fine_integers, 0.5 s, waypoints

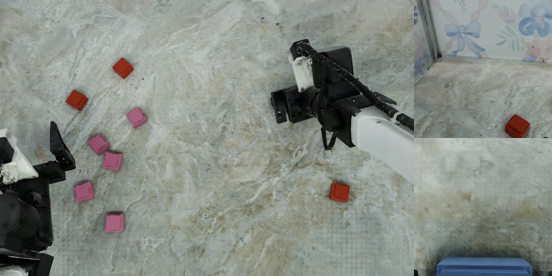R 462 -199 22, 51 14 -85, 27 -96 0, 92. L 358 313 129, 97 22 -13, 22 -98 -3, 92. Camera 152 2 742, 29 -1 -96, -4 -100 0
46225,-19913,2207,-29237,-3994,-8399,9240,35779,31350,12930,-22318,-2181,-19532,9240

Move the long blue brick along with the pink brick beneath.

46220,-19914,2164,-29226,-3985,-8426,5310,35779,31351,12935,-22316,-2182,-19534,9240
